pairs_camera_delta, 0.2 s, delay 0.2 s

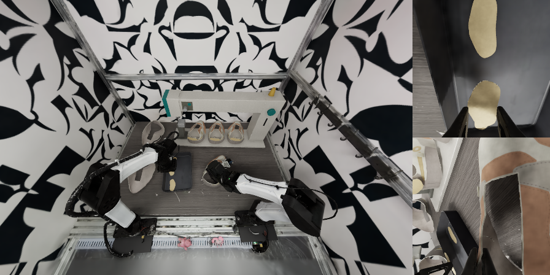R 23 188 769, -34 -5 94, 49 84 23, 5. L -218 203 786, 4 59 81, 99 -10 3, 32. Camera 802, 1 -62 -78

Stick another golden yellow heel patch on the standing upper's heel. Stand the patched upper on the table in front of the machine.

R: position x=+0 y=+4 z=-1 rotation rx=-2.2 ry=-0.4 rz=-0.7 grip=-5 | L: position x=+47 y=-15 z=-51 rotation rx=+19.5 ry=+1.9 rz=-12.6 grip=-6
